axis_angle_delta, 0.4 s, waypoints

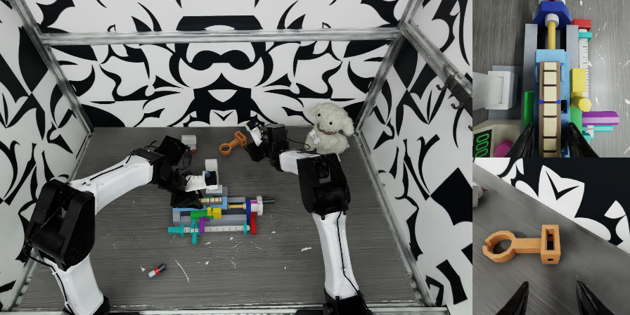R 613 -116 51, 72 46 -52, 59 -80 10, 49. L 327 64 103, 1 -52 -85, -100 -4 1, 31. Camera -130 -47 861, 64 -1 -77, -1 -100 0

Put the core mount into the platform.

right rotation: 0.46 0.53 0.71 0.1; gripper: 4.8
left position: 0.1 0.0 0.4; rotation: -0.15 -0.99 0.05 0.8; gripper: 3.2
